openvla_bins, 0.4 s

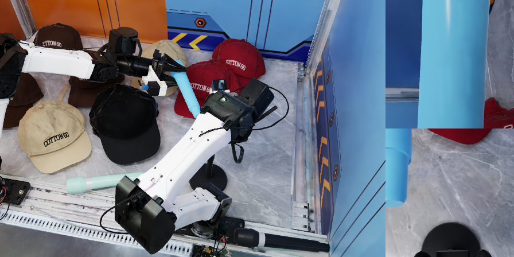R 58 7 891, -17 6 98, 98 -9 17, 40. L -34 -152 1032, 97 18 15, -24 76 60, 41. Camera 881, 0 -66 -75

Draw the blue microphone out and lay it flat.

128 128 128 128 128 126 51 94 140 114 105 102 116 50
